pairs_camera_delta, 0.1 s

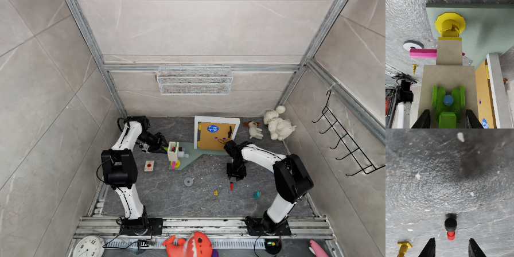R 228 282 877, -4 78 63, 98 14 -12, 36. L -146 113 853, 67 53 53, 9 -76 64, 36. Camera 901, 0 -64 -77

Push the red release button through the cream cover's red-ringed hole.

R: position x=-1 y=+2 z=+2 rotation rx=+0.2 ry=+0.1 rz=-0.1 grip=+1 | L: position x=+0 y=+0 z=+0 rotation rx=-0.1 ry=+0.1 rz=-0.1 grip=+1
